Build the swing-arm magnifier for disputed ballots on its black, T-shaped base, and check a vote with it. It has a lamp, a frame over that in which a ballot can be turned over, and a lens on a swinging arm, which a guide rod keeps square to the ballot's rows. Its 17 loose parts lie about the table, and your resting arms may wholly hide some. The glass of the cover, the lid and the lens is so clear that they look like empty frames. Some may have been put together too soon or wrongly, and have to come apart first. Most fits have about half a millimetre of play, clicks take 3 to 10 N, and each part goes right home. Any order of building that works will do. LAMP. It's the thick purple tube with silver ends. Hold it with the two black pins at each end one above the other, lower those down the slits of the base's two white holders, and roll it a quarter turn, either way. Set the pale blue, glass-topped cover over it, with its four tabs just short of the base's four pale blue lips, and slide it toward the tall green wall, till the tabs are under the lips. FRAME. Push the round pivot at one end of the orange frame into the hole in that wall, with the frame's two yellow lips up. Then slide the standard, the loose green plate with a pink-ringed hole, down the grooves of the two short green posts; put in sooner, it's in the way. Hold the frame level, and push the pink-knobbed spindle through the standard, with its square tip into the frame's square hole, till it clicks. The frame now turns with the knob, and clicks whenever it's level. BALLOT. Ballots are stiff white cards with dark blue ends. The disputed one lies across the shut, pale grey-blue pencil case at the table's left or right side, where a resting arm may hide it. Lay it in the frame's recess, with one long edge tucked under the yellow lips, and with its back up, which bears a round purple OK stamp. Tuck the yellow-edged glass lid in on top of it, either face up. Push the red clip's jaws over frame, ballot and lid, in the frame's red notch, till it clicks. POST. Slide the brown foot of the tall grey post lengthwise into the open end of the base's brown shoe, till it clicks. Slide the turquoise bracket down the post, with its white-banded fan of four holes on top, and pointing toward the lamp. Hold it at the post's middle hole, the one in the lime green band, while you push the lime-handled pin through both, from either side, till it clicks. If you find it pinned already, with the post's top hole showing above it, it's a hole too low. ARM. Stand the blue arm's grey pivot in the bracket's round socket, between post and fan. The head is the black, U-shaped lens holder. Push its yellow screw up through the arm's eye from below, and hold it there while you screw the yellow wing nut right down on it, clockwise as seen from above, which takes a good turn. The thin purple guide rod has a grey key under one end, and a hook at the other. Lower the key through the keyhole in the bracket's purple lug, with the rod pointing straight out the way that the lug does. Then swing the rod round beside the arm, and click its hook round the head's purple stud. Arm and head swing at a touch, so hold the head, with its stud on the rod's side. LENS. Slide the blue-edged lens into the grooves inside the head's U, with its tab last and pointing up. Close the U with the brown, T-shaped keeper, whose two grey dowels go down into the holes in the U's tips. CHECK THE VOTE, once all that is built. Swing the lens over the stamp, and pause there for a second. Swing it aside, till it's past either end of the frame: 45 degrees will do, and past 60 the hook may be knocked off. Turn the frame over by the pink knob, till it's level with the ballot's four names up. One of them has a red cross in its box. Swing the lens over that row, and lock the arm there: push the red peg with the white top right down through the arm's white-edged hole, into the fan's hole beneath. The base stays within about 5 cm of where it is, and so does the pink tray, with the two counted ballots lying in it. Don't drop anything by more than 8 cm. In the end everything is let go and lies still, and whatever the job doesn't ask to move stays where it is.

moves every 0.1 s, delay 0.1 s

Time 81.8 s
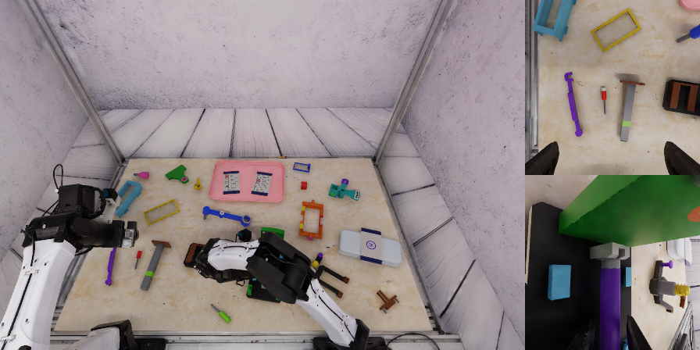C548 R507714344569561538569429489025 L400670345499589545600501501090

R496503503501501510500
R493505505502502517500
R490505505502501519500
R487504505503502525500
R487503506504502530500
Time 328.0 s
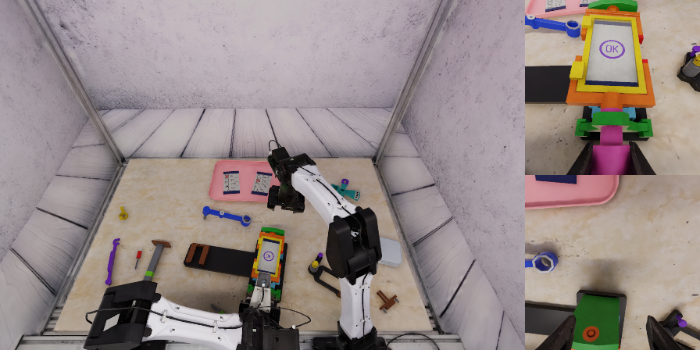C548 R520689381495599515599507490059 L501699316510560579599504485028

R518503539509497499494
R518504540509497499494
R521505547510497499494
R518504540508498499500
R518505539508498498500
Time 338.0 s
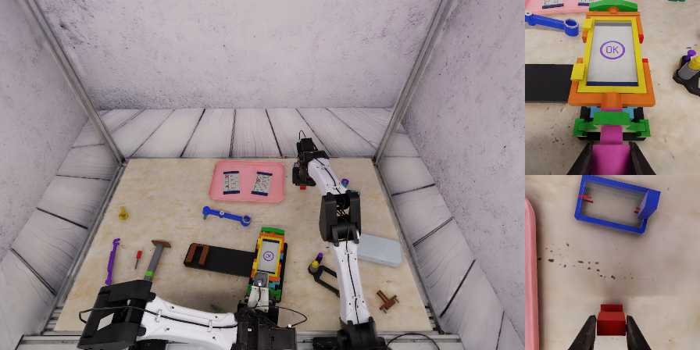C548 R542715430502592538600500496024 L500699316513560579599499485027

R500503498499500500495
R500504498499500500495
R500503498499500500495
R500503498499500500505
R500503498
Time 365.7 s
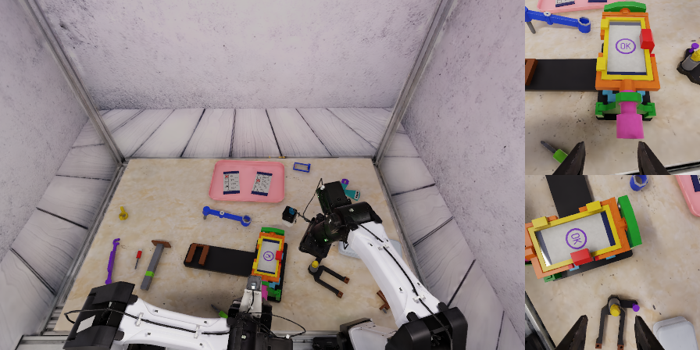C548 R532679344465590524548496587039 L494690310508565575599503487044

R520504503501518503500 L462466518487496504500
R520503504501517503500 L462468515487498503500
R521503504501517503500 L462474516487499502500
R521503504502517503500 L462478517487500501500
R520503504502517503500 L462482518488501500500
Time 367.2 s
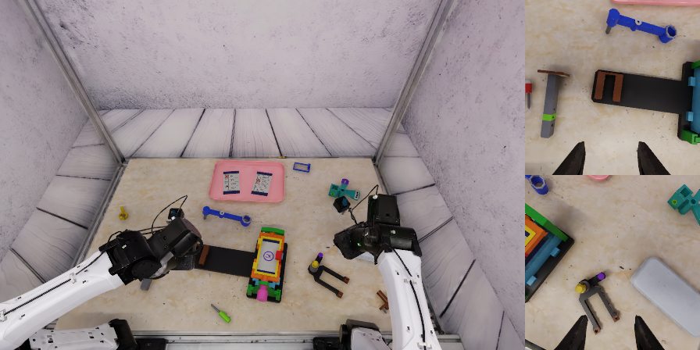C548 R559676346480585549591497542039 L444676336503585553600498497044

R518500502503513503500 L483500527514513491500
R516498502504512503500 L485502530516513491500
R510500502503509503500 L496495524515512492500
R504502503502505503500 L498494526517511493500
R500504504501502502500 L497497527518510494500
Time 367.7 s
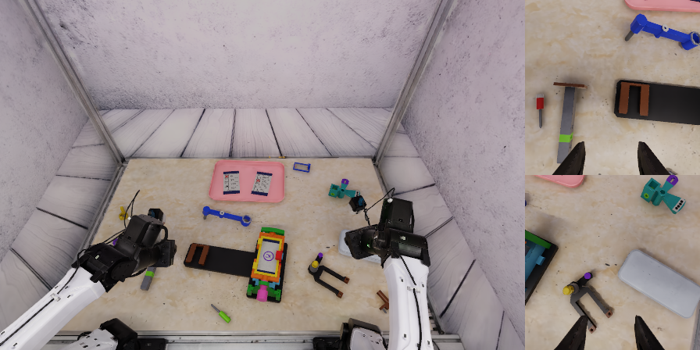C548 R566674345486583554596498527039 L431683343510581557600493493044

R499505504 L487505529519508495500
R499505504 L491498526517507496500
R499505504 L493497524518507497500
R499504503 L492498523519507498500
R499502503 L485508521518505499500
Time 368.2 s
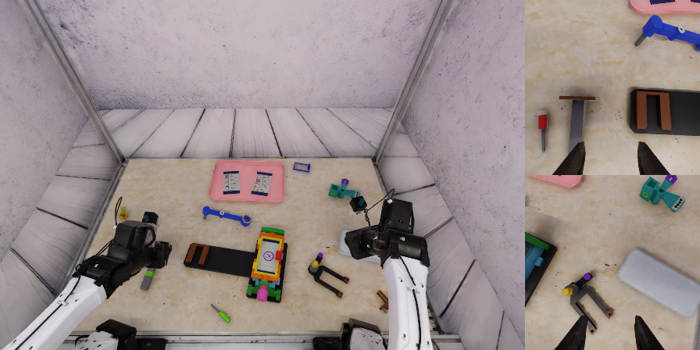C548 R566675345487583554597499526039 L423693347511577563599494489044

R499500503 L489502519517504499500
L490499518518505500500
L490497517518505500500
L487500514517504501500
L490497513516505501500
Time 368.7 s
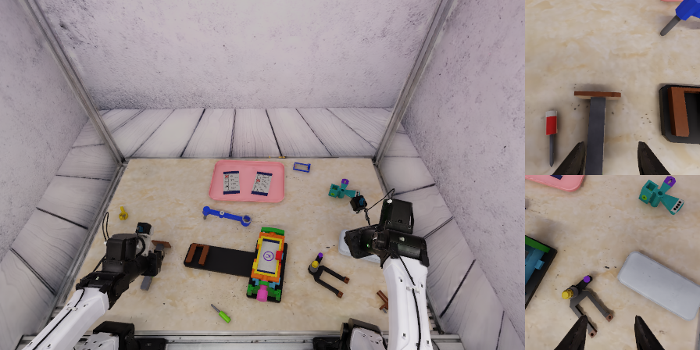C548 R566675346486582555597499526039 L414705347508574567599497490044

L494492515516505501500
L498489517515505500500
L502489517513505500500
L503489516511504499500
L503489516510503499500
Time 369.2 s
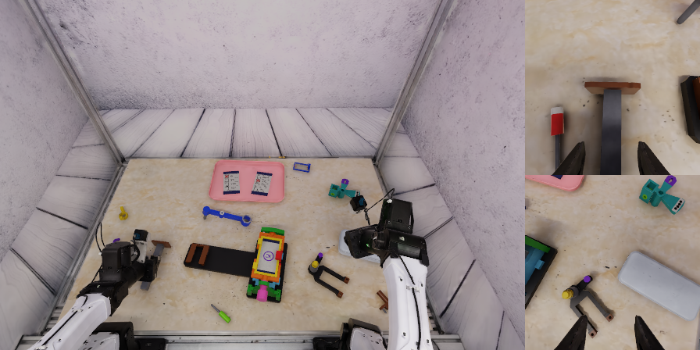C548 R566675346486582555597499526039 L410711347508571570599500489044

L502489515509502499500
L502491514509502499500
L501491513509502499500
L501489513509502499500
L502486513509502499500
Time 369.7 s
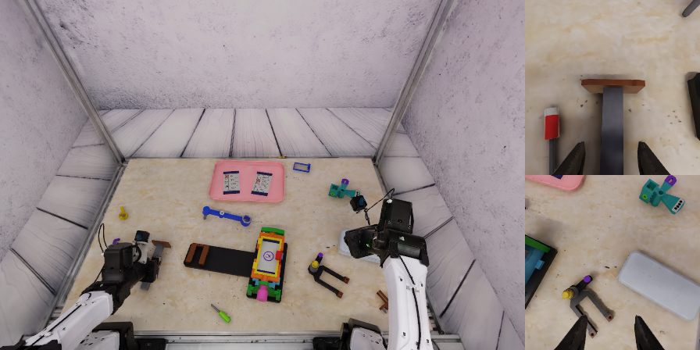C548 R566675346486582555597499526039 L410714348507572569599500489044

L503483514510502499500
L503483513510502499500
L503484512509502499500
L503485511509502499500
L503486510508502499500
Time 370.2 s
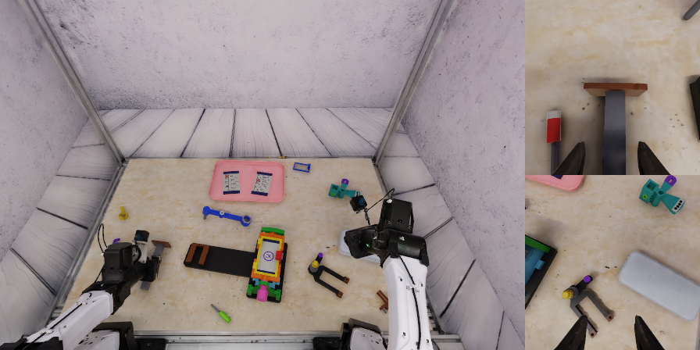C548 R566675346486582555597499526039 L410713349507570571599500489044

L503489508506502499500
L502492505504501499500
L501496502
L500498501
hold
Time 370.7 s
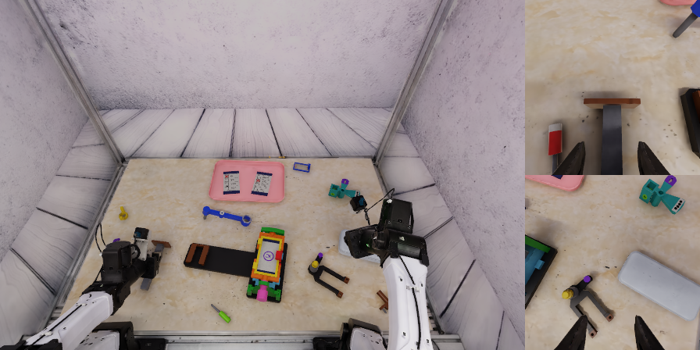C548 R566675346486582555597499526039 L411710351509566575599500487044

hold
hold
L501505506501500500500
L503509511503501500500
L504511514504501501500
L504506511504501501500
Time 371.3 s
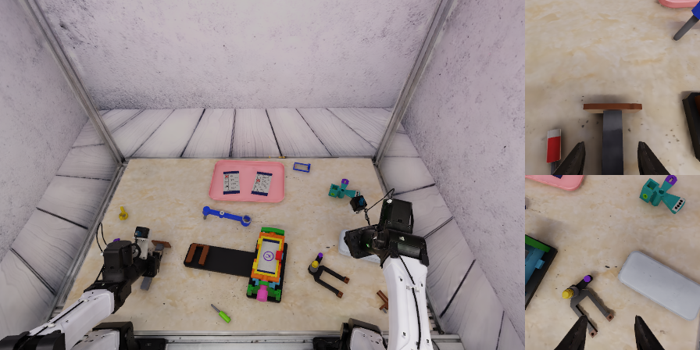C548 R566675346486583555597499526039 L411712353510566575599500487044

L502500509505500500500
L501499507504500500500
L501506502500499500500
L501510499
L501510499
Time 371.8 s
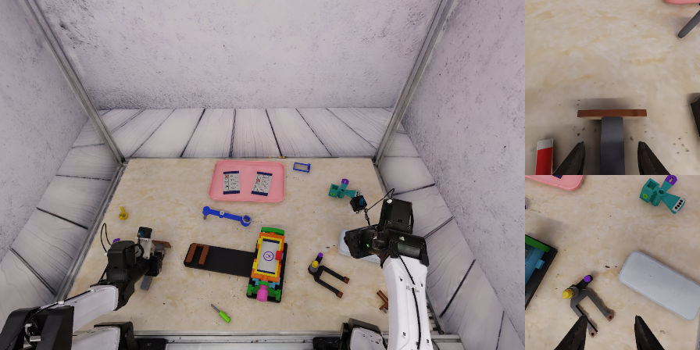C548 R566675346486583555597499526039 L411714355510564576599501487044

L500511500498499500500
L500509501
L500505501
hold
hold
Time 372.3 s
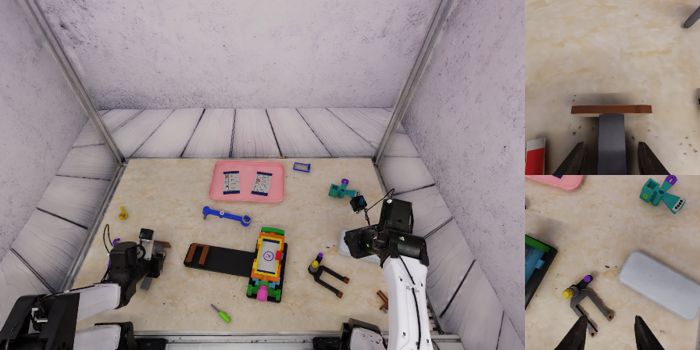C548 R566675346486583555597499526039 L411717355510566575599500486044

hold
L500502499499499500460
L500503499499499500460
L501503499499500500478
L501503498499500500482
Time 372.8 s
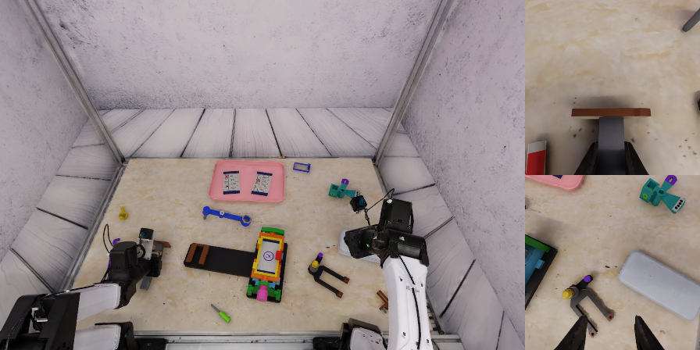C548 R566675346486583555597499526039 L411717355510565575599500487019

L501503498499500500482
L500503498499500500482
L500503498
L500503498
L500502498
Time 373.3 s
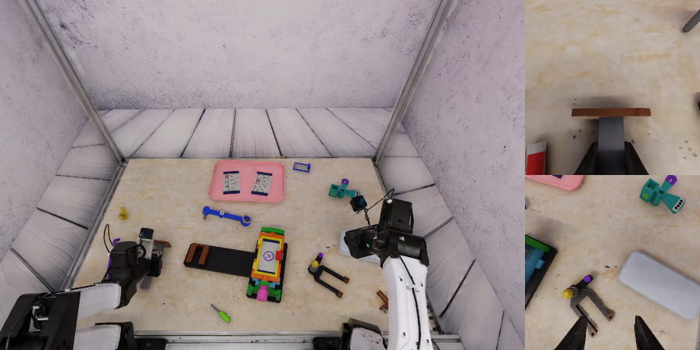C548 R566675346486583555597499526039 L411717356510565576599501487020

L500502497
L500502497
L500502497
L500502497
L500502498
L500502498
L500502498
L500502498
L500502498
L500502498
L500502498
L500502498
L500502498
L500502499
L500502499
L500502499
L500502499
L500502499
L500502499
L500502499
L500502499
L500502499
L500495498
L500489498497500500490
L500483498
L500478501
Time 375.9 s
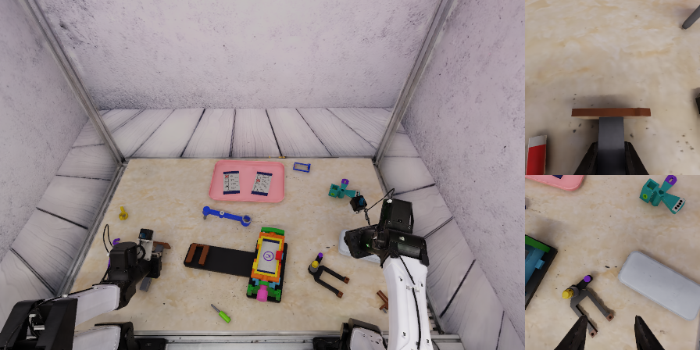C548 R566675346486582555597499526039 L411717354510567574599500487020

L503473503499500496490
L507467504499499493490
L512467507496497487490
L516468509494495482490
L518471508492494478490
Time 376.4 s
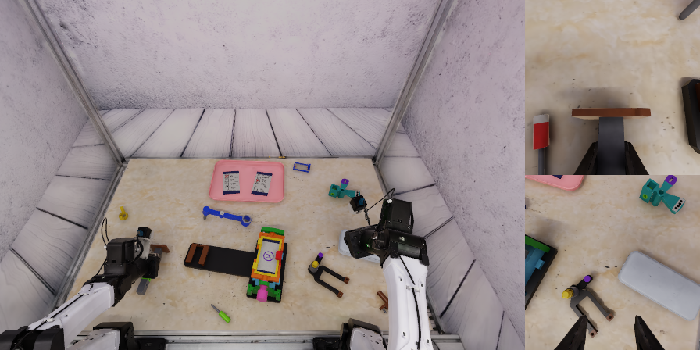C548 R566675346486582555597499526039 L413713350512575565599493490020

L519472506490492477490
L519471504490491477490
L518469504490491478490
L518468503490490478490
L518468502489490479490
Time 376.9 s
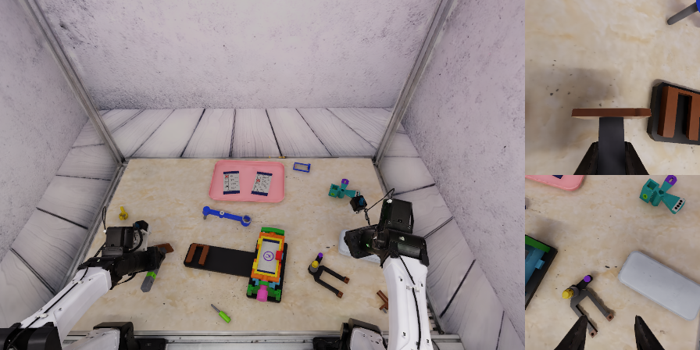C548 R566675346486582555597499526039 L418708347524583550595469505020

L518468501489489479490
L518469501489489480490
L518471500488489480490
L518472500488489481490
L518473500488488481490
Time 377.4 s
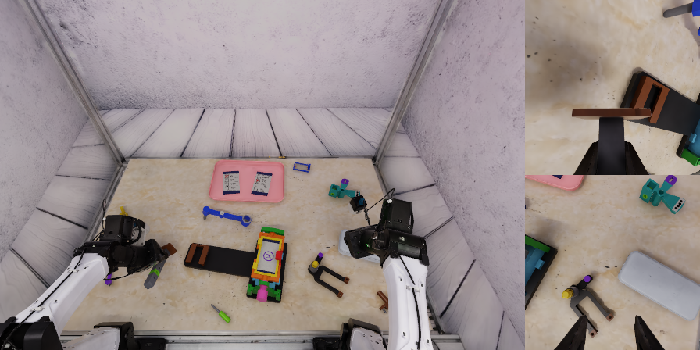C548 R566675346486582555597499526039 L423702343536587535585454527020

L518474501488488482490
L519476501488487482490
L519477501487487482490
L519478501487487483490
L519480502487487483490
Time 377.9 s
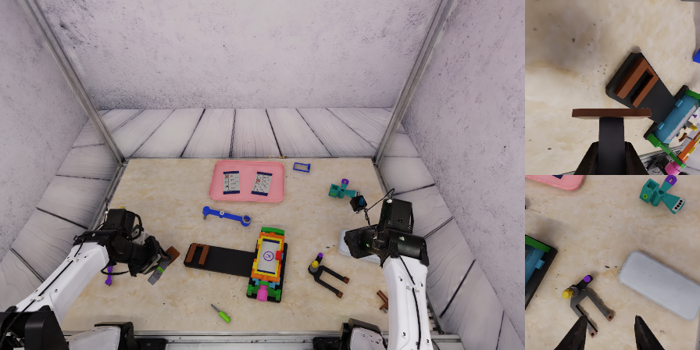C548 R566675346486582555597499526039 L428699339546586521570450551020

L519482503487487484490
L519483503486487484490
L518484504486487485490
L518486504486487485490
L518489503485487486490
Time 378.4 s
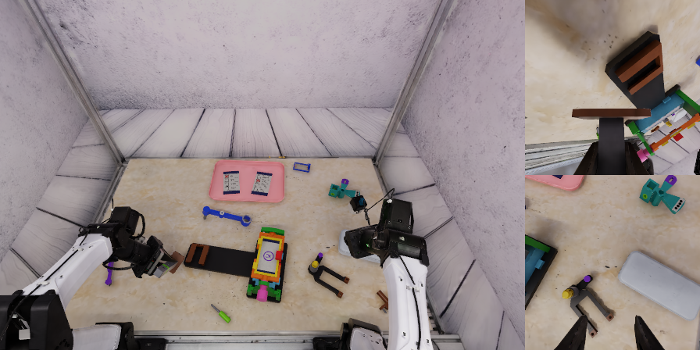C548 R566675346486582555597499526039 L432698336555583509553457573020

L518492502484487486490
L518493501483486487490
L518493500482486487490
L518493500481486488490
L518494499480486488490
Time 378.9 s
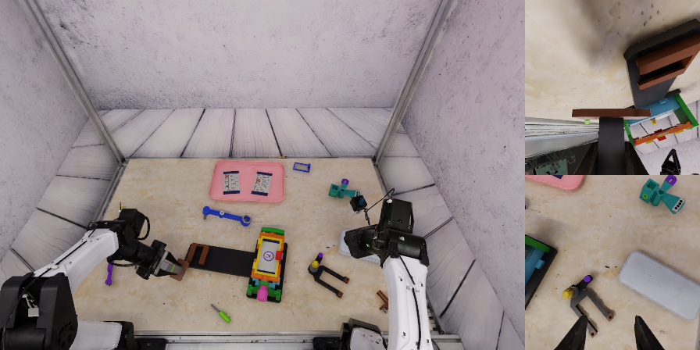C548 R566675346486582555597499526039 L437700333564577497536473589020

L517495499480486489490
L516495499480487489490
L515499504484489491490
L514503508488490492490
L512502511493492493490
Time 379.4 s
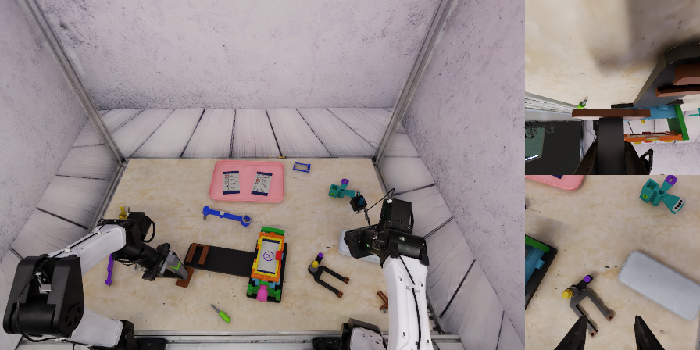C548 R566675346486582555597499526039 L441703330570570487522496597020

L509502514498494494490
L507501515502496495490
L507501515503498495490
L506501514504499495490
L506501514504499496490
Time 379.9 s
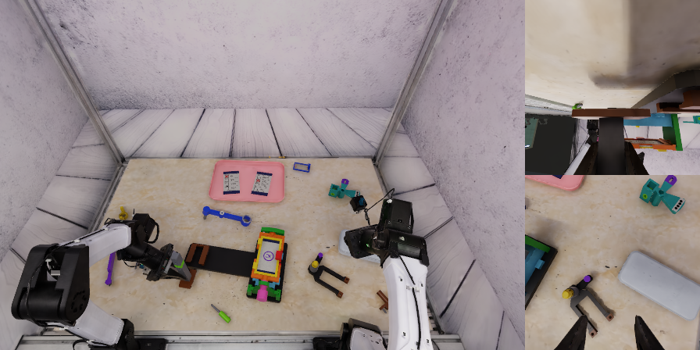C548 R566675346486582555597499526039 L442707332571569485518503598020

L506500514504499496490
L506498513504499496490
L506496512504499496490
L505494511504499496490
L505493510504498496490
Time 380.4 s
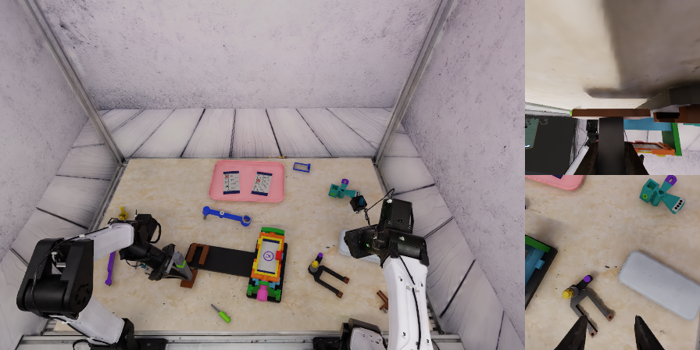C548 R566675346486582555597499526039 L442709333571569485518503598020

L505493510504498496490
L505493510503498496490
L505493508503499496490
L504494506503499497490
L503495505502500498490
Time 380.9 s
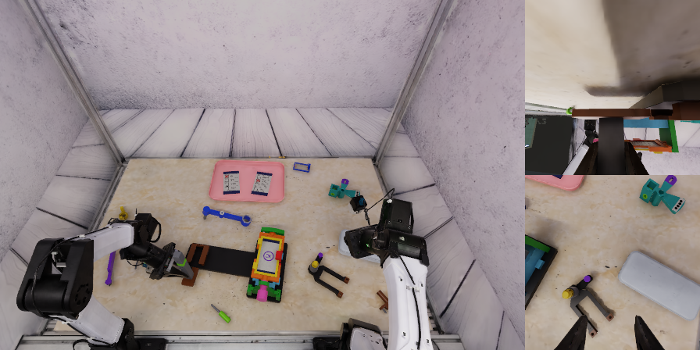C548 R566675346486582555597499526039 L443709334573568487517501599020

L501496504
L500496503
L500498502
hold
hold
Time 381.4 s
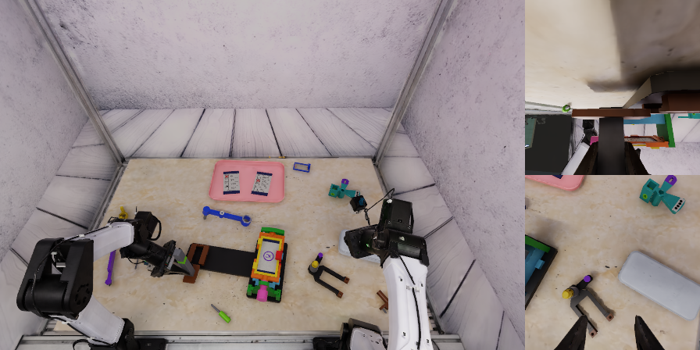C548 R566675346486582555597499526039 L444708336574567488517499599020

hold
L499500502501500504490
L498501505501500506490
L497502507502499509490
L496505505501499508490
L496508501499499506490
L497510499499499504490
L497509500499499503490
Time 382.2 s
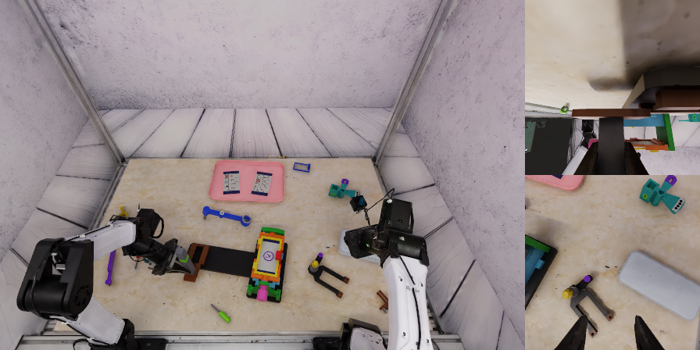C548 R566675346486582555597499526039 L444707337571569488517500599020

L497509499499499503490
L497509498499500503490
L497509498499500503490
L497509498499500503490
L497509498499500503490
L497509498498500503490
L497508498499500503490
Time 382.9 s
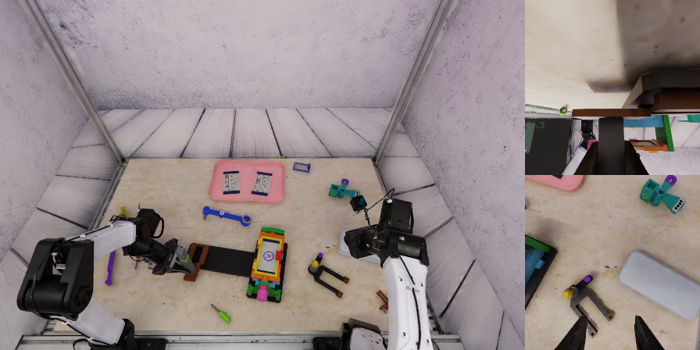C548 R566675346486582555597499526039 L444708337571570488517499599020

L498504499
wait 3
L500499503
L501499506
L501499508
L501498509
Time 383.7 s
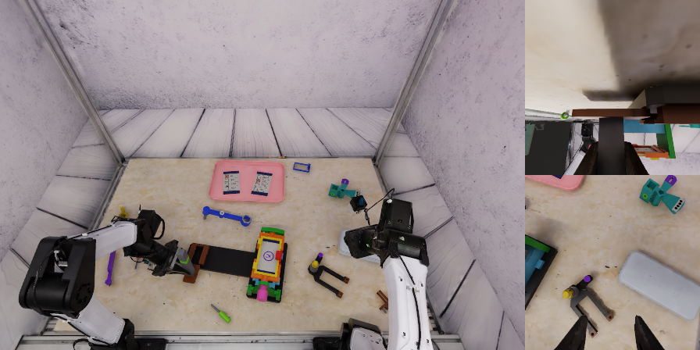C548 R566675346486582555597499526039 L444710337569571488517501599020

L501499509
L501500508
L501499506
L501499504
L501499503
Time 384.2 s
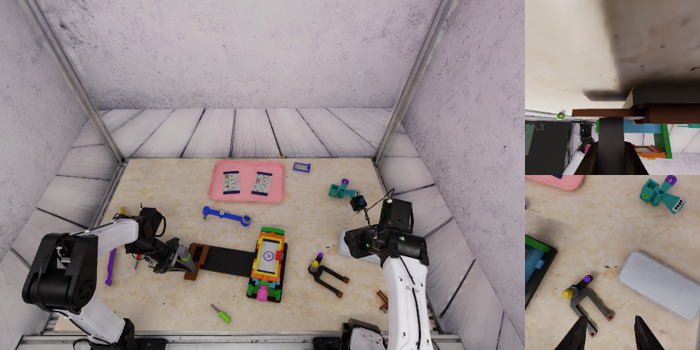C548 R566675346486582555597499526039 L444710339569571488517501599020

L501499503
L500500503
L500500503
L500500503
hold
hold
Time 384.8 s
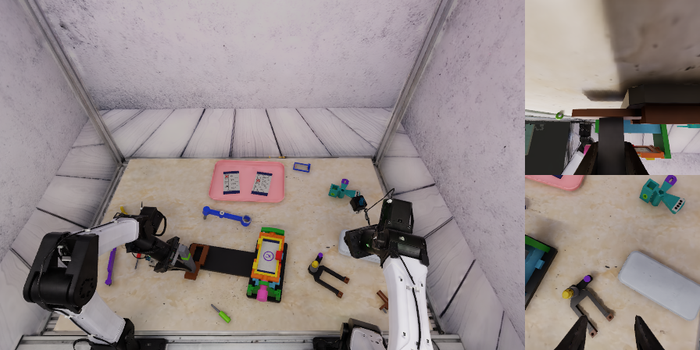C548 R566675346486582555597499526039 L444710340569571488517501599020

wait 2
L500497508504500499490
L501495516509500497490
L502495521509500497490
L504495522508500497490
L506495523507500497490
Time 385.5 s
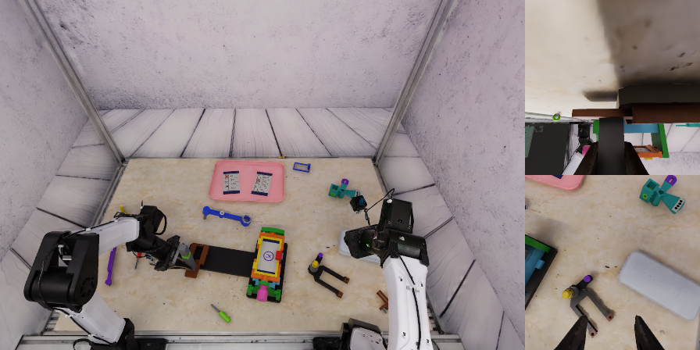C548 R566675346486582555597499526039 L444710341569571489517499599020

L505495522506500497490
L505495523506500497490
L505495523506501498490
L505495523506501498490
L504495522506500498490
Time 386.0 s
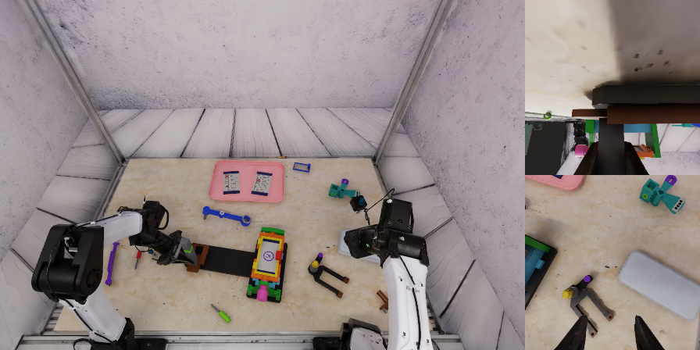C548 R566675346486582555597499526039 L445710346569571489516500599020

L504495521506500497490
L504495521506500497490
L504495518506500498490
L504496516505501498490
L503496516504501498490
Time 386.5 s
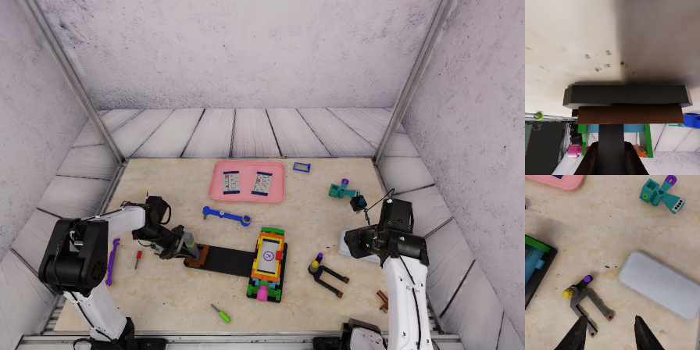C548 R566675346486582555597499526039 L446710350570571489516500599020

L503497512502501499490
L502498506501500499490
L501499502500499499490
L501499502
L500500501500499499490
L500500501499499500490
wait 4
L501495513506500498490
L502492522511500497490
L502490526513500496490
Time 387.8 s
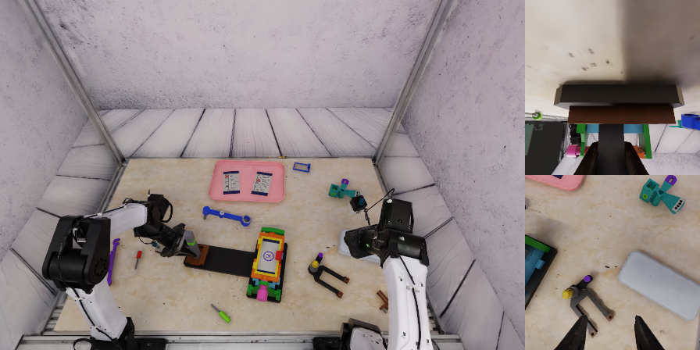C548 R566675346486582555597499526039 L446710351569571487517501599020

L503487531517500496490
L503484535520501495490
L503483538522501495490
L503481541524501495490
L503480539523501495490
L503479541525501495490
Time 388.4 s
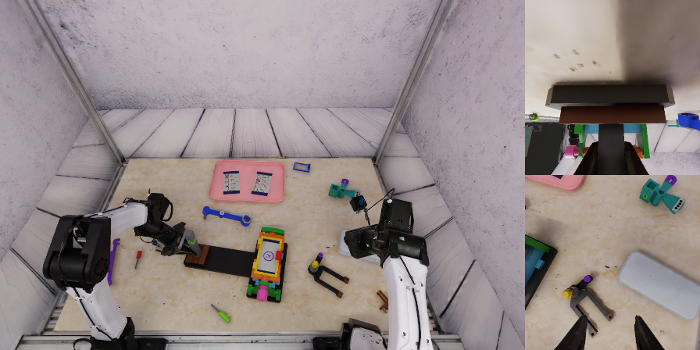C548 R566675346486582555597499526039 L446710353569571489517499599020

L503477544527501494490
L503477545527501494490
L504478547529502494490
L505479549530502494490
L505479549530502494490
L505479549530502494490
L505479549530502494490
L505479549530502494490
L505479549530502494490
L505479549530502494490
L505479549530502494490
L505479549530502494490
L503485535525502495490
L502491521520501496490
L501497507515501497490
L500499504513501497490
L500499502505502499490
L500500500498503500490
L500500500498503500518
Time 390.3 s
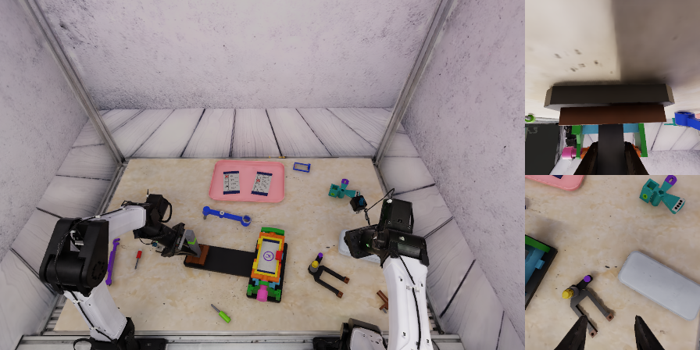C548 R566675346486582555597499526039 L446710353570571492514498599020

L499500501500503500518
L499500501502502500515
hold
hold
hold
R504501514499503500513 L495493497500502500500
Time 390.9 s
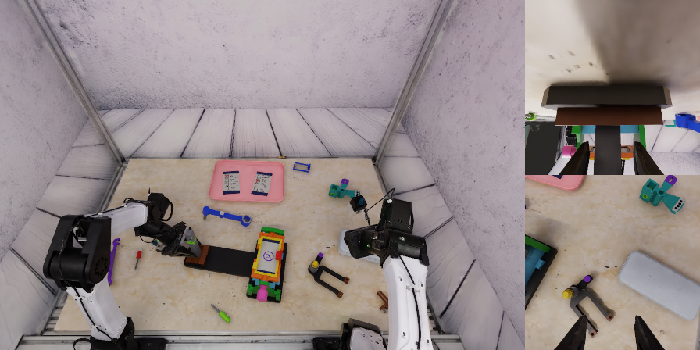C548 R566675346486582555597499526039 L446710353570571490515500599036

R508501528498506499512 L492486494498501501500
R509499528499507499507 L493487494
R510499535501509499500 L492486494
R512500537502511499500 L492485494
R514502545502513499500 L492482496
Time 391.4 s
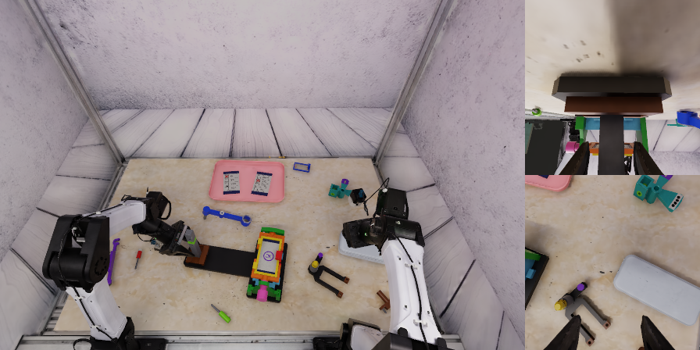C548 R568677354489585551598501520051 L445708353569571487517502599036

R514506549502513499500 L487480498503501501500
R513507549502513499500 L483479498505503502500
R513507549502513499500 L480479498507504502500
R510502537503511499500 L484484497506503502500
R509504537503511499500 L484487497509505503500
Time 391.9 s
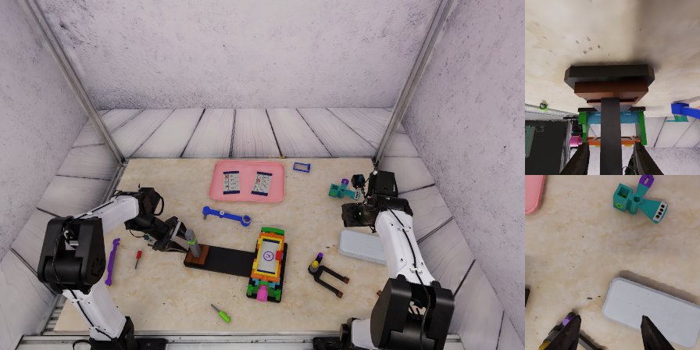C548 R572682370495587549600501507051 L440703354568572489518498598036

R508506538502511499500 L483489498512506503500
R509510546501512499500 L480489500516507504500
R509513548501513499500 L479488501518507505500
R510513547501513499500 L479488500518508505500
R509512547501513498500 L480490499518508506500
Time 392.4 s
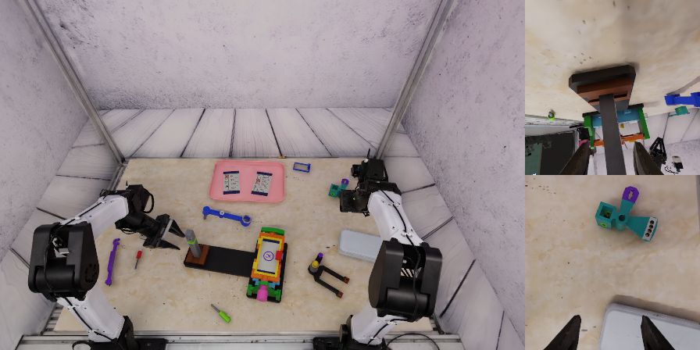C548 R575688385501588547600502495051 L434699355566575496525483595036

R510512547501513498500 L479492499518508506500
R510514546500514498500 L479492498518509507500
R509516543500514499500 L479491500518509507500
R509517542500513499500 L479491500518509508500
R508518540500513499500 L479492499518509509500
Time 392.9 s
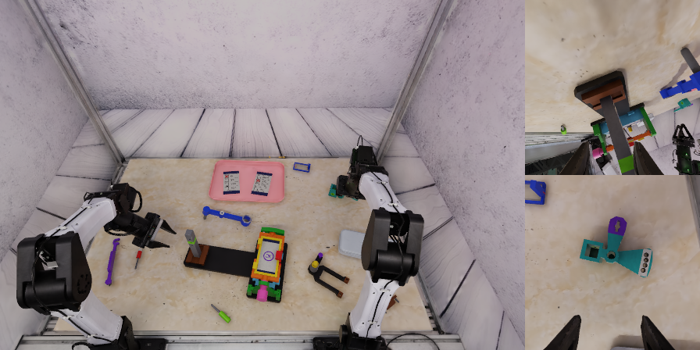C548 R578694403508588546598501480051 L427696356561579506534467588036

R508519540499513498500 L479492498517508509500
R505514526499510499500 L484495499513506507500
R505517524499509499500 L483494499514507508500
R505521524499509499500 L481494498515508509500
R505521529500509498500 L480492498516508509500
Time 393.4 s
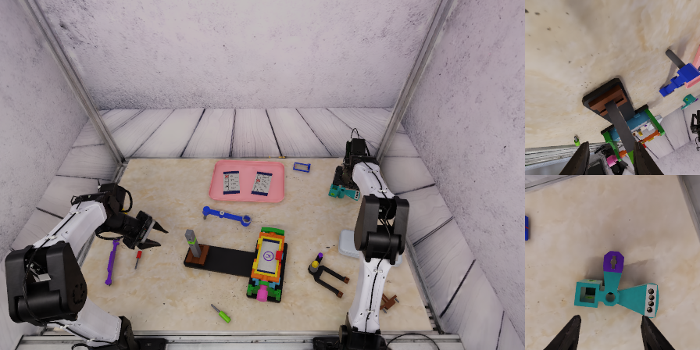C548 R580699417514588546595501469051 L421694355556582514544457579036

R507524523500507499500 L476490498518509511500
R509523516500505499500 L474489498520511513500
R508514509500504499500 L471489496521512516500
R507507507501503498500 L470489495521513518500
R505503505501503498500 L470489494521513520500
